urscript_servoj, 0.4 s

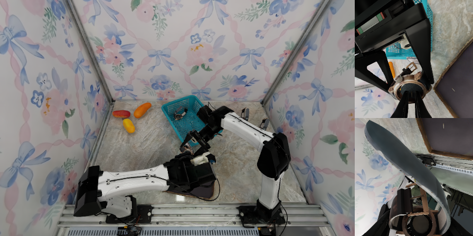R joints 36 113 100 -75 -62 59, 222 42 215, -51 72 -47, -54 -69 -48, 67. L joints -77 78 66 -54 -51 9, 192 51 225, 82 -8 -57, -57 -31 -76, 11. Camera -125 106 871, 63 -2 -77, 0 -100 2
servoj([0.6282, 1.9769, 1.7511, -1.3079, -1.0747, 1.0384]) # right
rq_move(71) # right
servoj([-1.3455, 1.3589, 1.1506, -0.9398, -0.8939, 0.1534]) # left
rq_move(225) # left

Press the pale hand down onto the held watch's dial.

servoj([0.6270, 1.9695, 1.7460, -1.2824, -1.0533, 1.0509]) # right
rq_move(86) # right
servoj([-1.3554, 1.3519, 1.1617, -0.9285, -0.8902, 0.1544]) # left
rq_move(222) # left
